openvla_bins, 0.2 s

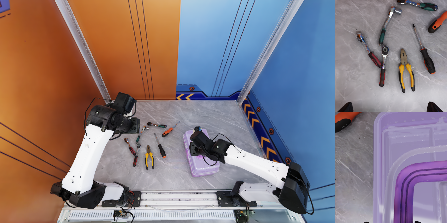R 150 209 796, -21 16 96, 98 0 21, 40. L -179 82 656, 0 27 96, 100 -1 1, 67. Camera 880, 0 -65 -76

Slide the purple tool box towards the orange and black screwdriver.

130 132 123 129 128 127 93 128 128 128 128 128 128 180
